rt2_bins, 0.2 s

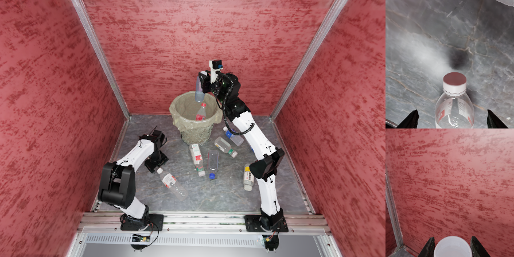R 542 15 497, 86 50 12, 50 -86 0, 33. L 255 252 87, -4 0 -100, 72 -70 -3, 63. Camera -126 68 903, 63 -1 -77, 1 -100 1

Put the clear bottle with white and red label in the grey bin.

0 135 132 107 122 138 128 167 125 129 110 128 128 131 74
